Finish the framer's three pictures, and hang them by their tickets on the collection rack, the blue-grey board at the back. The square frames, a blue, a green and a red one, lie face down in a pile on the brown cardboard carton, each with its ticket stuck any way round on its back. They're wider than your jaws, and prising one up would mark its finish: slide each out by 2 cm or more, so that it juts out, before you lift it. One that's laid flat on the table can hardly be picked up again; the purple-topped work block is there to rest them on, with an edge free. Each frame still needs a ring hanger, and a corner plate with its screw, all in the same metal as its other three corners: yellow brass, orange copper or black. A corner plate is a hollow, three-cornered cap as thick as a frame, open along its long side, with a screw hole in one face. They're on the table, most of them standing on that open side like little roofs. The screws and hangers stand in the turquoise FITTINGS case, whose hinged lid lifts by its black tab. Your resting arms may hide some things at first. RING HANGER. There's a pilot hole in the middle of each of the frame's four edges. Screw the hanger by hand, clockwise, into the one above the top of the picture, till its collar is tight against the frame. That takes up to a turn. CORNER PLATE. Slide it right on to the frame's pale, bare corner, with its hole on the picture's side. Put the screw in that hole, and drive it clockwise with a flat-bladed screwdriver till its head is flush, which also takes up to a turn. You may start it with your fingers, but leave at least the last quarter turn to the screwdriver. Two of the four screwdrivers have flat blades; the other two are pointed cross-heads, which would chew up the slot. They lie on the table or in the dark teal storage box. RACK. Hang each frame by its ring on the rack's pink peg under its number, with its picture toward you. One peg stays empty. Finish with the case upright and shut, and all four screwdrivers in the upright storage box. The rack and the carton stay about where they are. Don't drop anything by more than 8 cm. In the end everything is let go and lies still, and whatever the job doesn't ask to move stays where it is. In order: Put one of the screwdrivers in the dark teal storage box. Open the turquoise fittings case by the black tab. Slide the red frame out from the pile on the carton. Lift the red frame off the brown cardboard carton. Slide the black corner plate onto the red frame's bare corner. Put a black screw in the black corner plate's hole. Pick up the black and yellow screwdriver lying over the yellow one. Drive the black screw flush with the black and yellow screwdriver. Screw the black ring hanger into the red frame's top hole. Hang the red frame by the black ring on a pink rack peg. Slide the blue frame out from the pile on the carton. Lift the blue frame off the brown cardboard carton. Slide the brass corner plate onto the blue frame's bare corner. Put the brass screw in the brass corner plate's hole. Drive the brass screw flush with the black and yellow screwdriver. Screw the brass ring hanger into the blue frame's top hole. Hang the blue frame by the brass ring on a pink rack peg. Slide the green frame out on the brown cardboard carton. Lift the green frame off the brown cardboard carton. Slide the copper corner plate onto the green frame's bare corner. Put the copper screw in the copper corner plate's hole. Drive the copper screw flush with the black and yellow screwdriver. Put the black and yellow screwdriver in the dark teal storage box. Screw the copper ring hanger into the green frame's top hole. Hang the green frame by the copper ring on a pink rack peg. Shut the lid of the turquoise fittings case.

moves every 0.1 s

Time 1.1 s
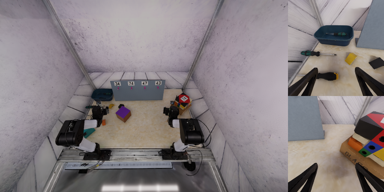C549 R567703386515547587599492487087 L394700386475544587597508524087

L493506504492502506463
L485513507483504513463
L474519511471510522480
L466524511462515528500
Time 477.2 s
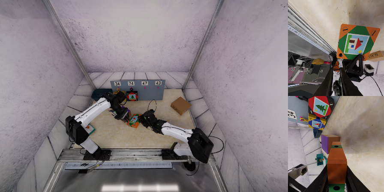C549 R490690349440561553555579472030 L471672334546584472542507591014

R491499492499493497490 L519505495489490504490
R492496496500495498490 L508506500493493503490
R492495498501497499490 L502507503496495503490
R492494498 L501507504497497502490
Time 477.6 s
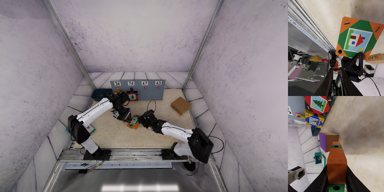C549 R490691348440562550557577473030 L474672332547583470536513592014

R492494499 L501507504498498502490
R493494499 L501507504
R495495500 L501507503
R497499500 L500505502
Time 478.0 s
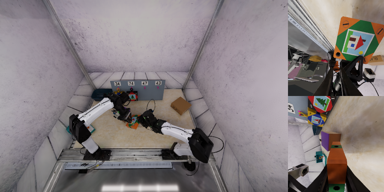C549 R488689347438561550557578475030 L475673333546583469535515593014

R499503500 L500503501
R500504500 L499502500
R500503501 L499502500
L499502500
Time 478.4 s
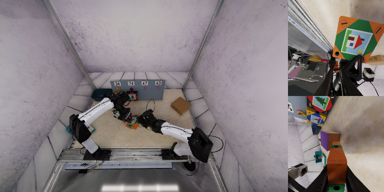C549 R488689347439562549558577474030 L475673333546583470535515593014

L499502500
L499502500
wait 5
L501505499500501499490
L503508499500502498490
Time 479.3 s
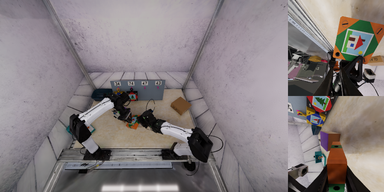C549 R488690347439562550558577474030 L475675333546583469535516593014

L505510499500502497490
L506506500501502496490
L507505499500503496490
L507504498500503495490
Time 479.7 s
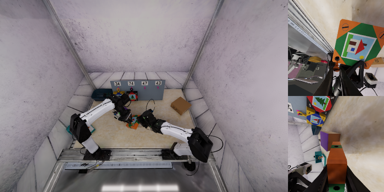C549 R488690347439562550558577474030 L475678333546583469535516592014

L507505497499503495490
L506505496499503496490
L506501497500503496490
L506499498500502496490
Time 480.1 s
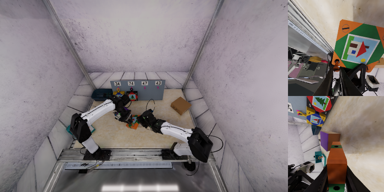C549 R488690347439562550558577474030 L475680333547582468536516592014

L505497498500502496490
L504497498500502497490
L504497498500502497490
L504497497500502497490
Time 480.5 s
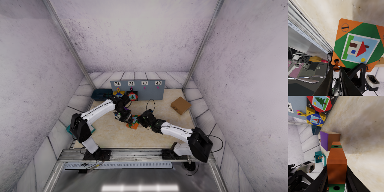C549 R488690347439562550558577474030 L476680333547582467536516592014

L503497498500502497490
L502498498
L501499499
hold
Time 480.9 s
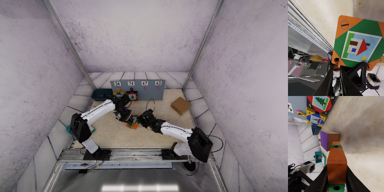C549 R488690347439562550558577474030 L476680332549581467538515591014

hold
hold
L501502499499500501490
L503503498
L505505498498501502490
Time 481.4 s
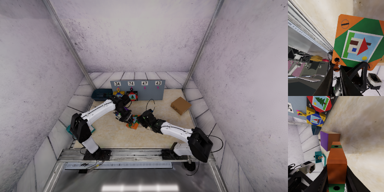C549 R488690347439562550558577474030 L477680332548581466539515591014

L505507498498502502490
L505508499498501502490
L505505499498501502490
L506504499
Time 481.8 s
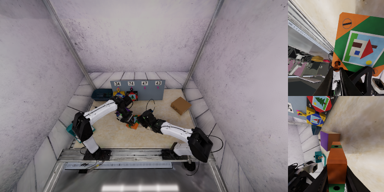C549 R488690347439562549558577474030 L478682331546581463540518590014

L506504499499501502490
L505503500
R500497501 L504501501
R499497501 L503501501
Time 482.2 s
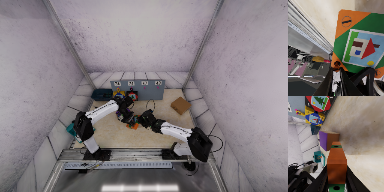C549 R488690347440563549559577474030 L479683330545581462542518589014

R499497501
L501499501
L500498501
L500499501
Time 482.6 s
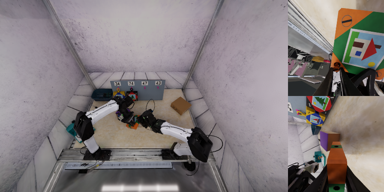C549 R488690347439562549558577475030 L480683331545581462542519589014

hold
hold
hold
hold
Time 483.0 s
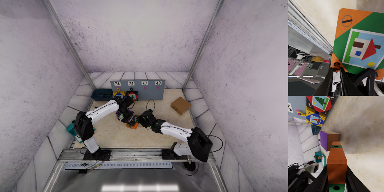C549 R488690347439562550558577474030 L480683331545581462541519589014

L502502500499501500490
L503504499
L503505499499502500490
L503504499
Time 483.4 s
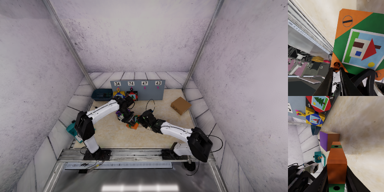C549 R488690347440563549559577474030 L480684331544581461541520589014

L503503499
R499498500 L502503500
R499498500 L502502500
R499498500 L502502500
R499497500 L502502500
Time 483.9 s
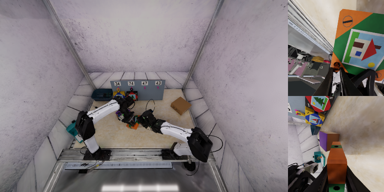C549 R488690347440563549559576474030 L480684331544581461541521589014

R499498500 L502502500
R499497500 L501502500
R499497500 L501502500
R499497500
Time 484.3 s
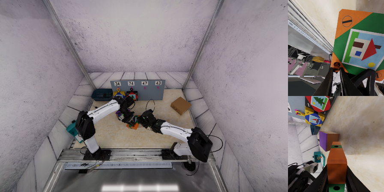C549 R488690347440563549559576474030 L480684331544581461542520589014

R499497501
R499498501
R499497501
R499497501
R499497501
R499498501 L501502499510514495490
R499497501 L501502498522528490490
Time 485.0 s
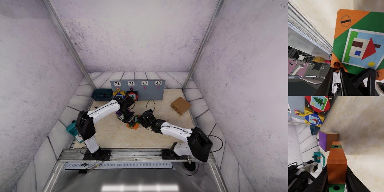C549 R489691347441564549560576474030 L480685330543581461547516587014

R499496501 L500502498531540486490
R497494502 L499501498538546484490
R495490503502500504490 L497498500541548483490
R495490503502500504490 L496498500542550483490
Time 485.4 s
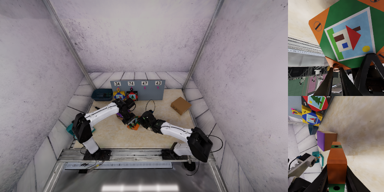C549 R489692346441565548561575473030 L481686330543585470578482559014

R496491504502500503490 L496498501542550483490
R496492504502500503490 L496498501542551483490
R496492503502500503490 L496499502542551483490
R496492503502500503490 L497499502542551483490
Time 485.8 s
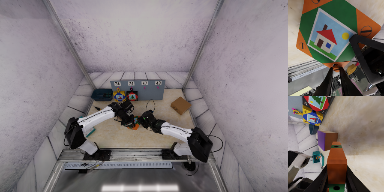C549 R489692346441564548560575474030 L479687330547586482588453505014

R497493503 L498499502542552483490
R498494503 L498498503543552483490
R497495502 L499498503532538488490
R497495502 L499497502521524493490
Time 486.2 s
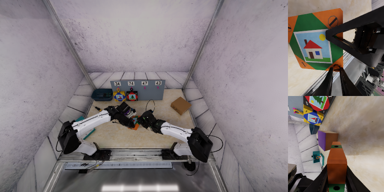C549 R489691346440564549560575475030 L479688330553584489572449453014

R497495502 L499496502511512496490
R498495502 L499496502507506497490
R497495502 L499496501504503498490
R497495501 L499496501503502498490
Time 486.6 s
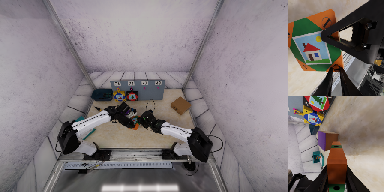C549 R489691347441564549560575474030 L479688330554584490567450445014

R497495501 L499496501503501498490
R497495501 L499496501503501498490
R497495501 L499496501
R497495501 L499496501
R497495502 L499496501
R498495502 L499496501
R497495501 L499496501
R497495501 L499497501512513494490
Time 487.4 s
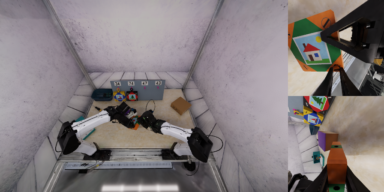C549 R489691347441564549560576474030 L479688330554584490566451443014

R497495501 L498498501521526490490
R498495502 L498499502529537486490
R497495502 L497500502534543485490
R497495501 L498500502537546485490
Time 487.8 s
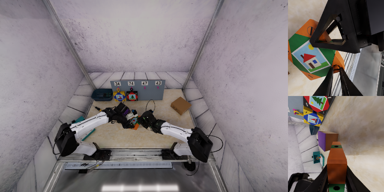C549 R489691347441564549560576474030 L479688331562578490538459417014

R497495501 L498500502539547485490
R497496501 L498500502540549485490
R497497500 L498500500542551485490
R497498499 L500500498534540489490
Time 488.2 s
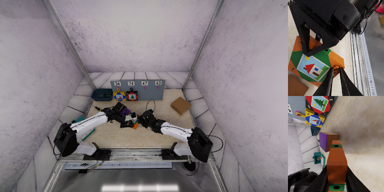C549 R489690348441563551559576474030 L478688333568572488500483401014

R498500498 L501500497525529492490
R498500498 L502500496517519495490
R498500498 L502500497512513496490
R498500498 L502500496509511497490
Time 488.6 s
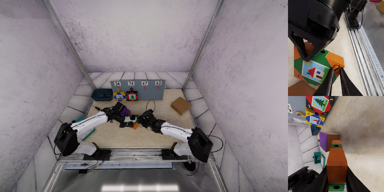C549 R489690347441563550559576474030 L478688333569571487486495401014

R498500498 L502500497508509497490
R498500498 L502500496507508498490
L502500497507508498490
L502500497506508498490
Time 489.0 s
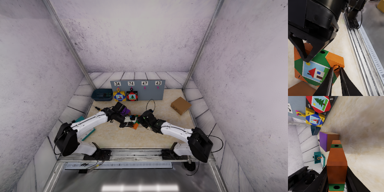C549 R489690347440563550559577474030 L478688333569571487485496401014

L502500497506507498490
L502500497506507498490
L502500497506507498490
L502500497506507498490
L501501499515519494490
L501502501524530491490
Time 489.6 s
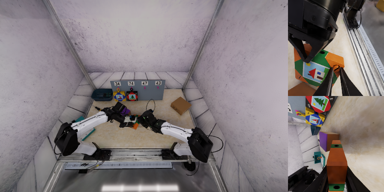C549 R489690347440563550559576474030 L478688333570570485480499402014

L501502502532540488490
L502501503537545486490
R498498501 L502499503541547485490
R498498501 L503498502542548484490
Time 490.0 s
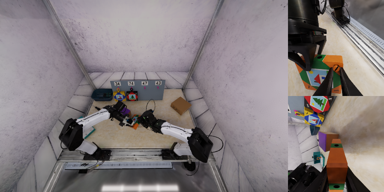C549 R489691347441564549560576474030 L479689333571566476450524417014

R498498501 L503497502534537487490
R498497501 L503497501525525491490
R497497501 L503497501518516493490
R497497501 L502497501513511495490
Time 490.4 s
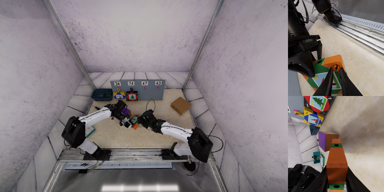C549 R489691347441564549560576474030 L479689333571566473437541434014

R498497501 L502497501511508496490
R498497502 L502497501509507497490
R498497502 L502497501508506497490
R498497502 L502497501508506497490
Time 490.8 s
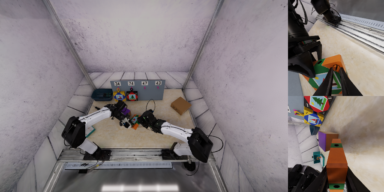C549 R489691347441564549560576474030 L479689333571565473436543436014

R498497502 L502497501508506497490
R498497502 L503497501508506497490
R498497502 L502497501508506497490
R498497502 L503497501508506497490
R498497502 L503497501508506497490
R498497502 L502497501508506497514
R498497502 L502497501508506497514
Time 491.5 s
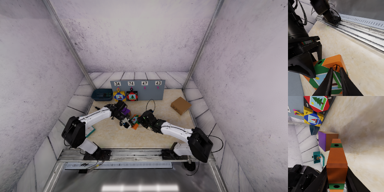C549 R489691347440564548560576473030 L479688333571565473435545439020

R498497502 L502497501507505498511
R499496504 L500500501505502501500
R499496504503501500490 L500500501503501501500
R499496504503501500490 L500500501503501501500
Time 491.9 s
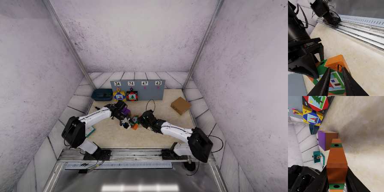C549 R489691346440564548559576473030 L480688333572564473435548441026

R499495504503501501490 L500500501503501501500
R499496504503501501490 L500500501503501502500
R499496504503501501490 L500500501503501502500
R499496504503501501490 L500500501503501502500
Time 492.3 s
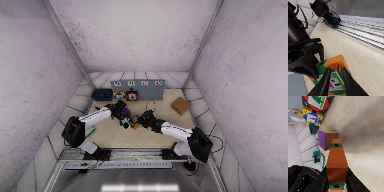C549 R489691346440564548559576473030 L480688333572564473435548442026

R498495504503501501490 L500500501503500502500
R499495504
R499495504
R498496504
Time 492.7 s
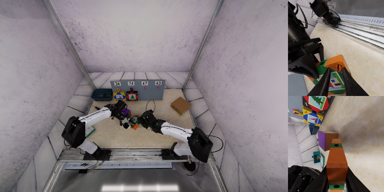C549 R489691346441564548560576473030 L480688334572564473435549442026

R498496503
R498496503
R498496503
R498495503
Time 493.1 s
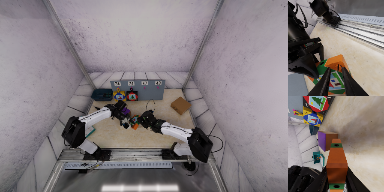C549 R489691347441564549560575473030 L480688334572564473435549442026

R498495503
R497495503
R497496503 L492493501499500502500
R497495503 L484487502498499503500
R497496502 L478482505496497503500
L474480505495496504500
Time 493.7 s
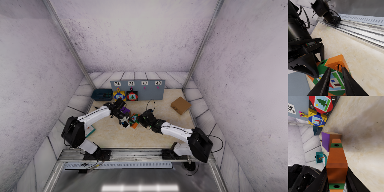C549 R487688348438559551555579475030 L477685336571565474435549442026

R503505498499499497490 L472487514495489507524
R506511496497499494490 L472494524497483510524
R510517495496500492490 L471501534497474514514
R511519495496500491490 L469504541497467517500
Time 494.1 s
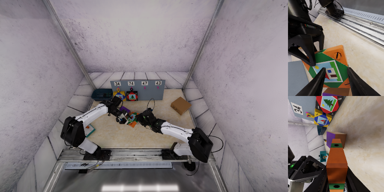C549 R485684349435555552552582478030 L471685342569570482440541431050

R512521495496500491490 L463500549497458516500
R511522494495500491490 L458496554498451515500
R511522494495500491490 L452491554498446512500
R510520495495500492490 L450489550499444509500
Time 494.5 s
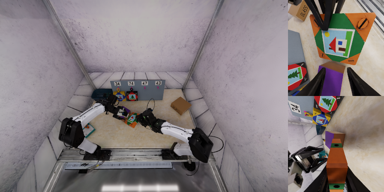C549 R486686348436558551554581477030 L460688356559580507469530410050

R508517496496501494490 L448490547499443506500
R506513497498501496490 L447490547500442504500
R504509498499500497490 L445490547501441501500
R504508500 L444490547503440499500
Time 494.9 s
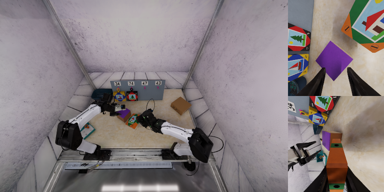C549 R487688347438561549557578476030 L446689368544585531517526405050

R503507500 L442490547505440497500
R502506499 L442489548508440496500
R501504500 L440490548511440495500
R500502500 L439492549513440494500
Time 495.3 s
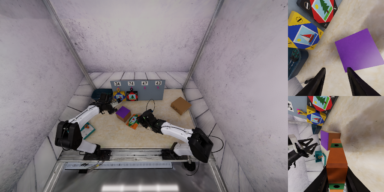C549 R488689347439562549558577475030 L431692379522584550564527428050

L436497548515440493500
L434500547517440493500
L432501544520441493500
L431499542523441494500
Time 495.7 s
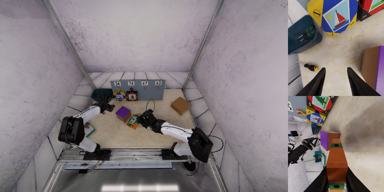C549 R488690347439562549558577475030 L415699390495579561592527472050

L430496538527442494500
L429495533529442495500
L428493525532443496500
L428491520534444497500
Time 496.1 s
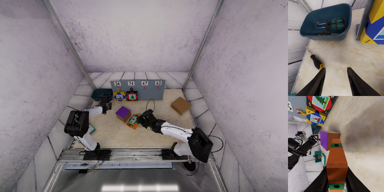C549 R488690347439562549558577475030 L399706397466568564594525524050

L429489510536446499500
L430487504537448500500
L437485497534454502500
L443483494531459503500
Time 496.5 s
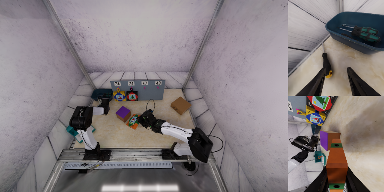C549 R488690347439562549558577475030 L384710398439554558574514565050

L455482492525469503500
L464484492519476503500
L473484493514483503500
L480485495510487503500
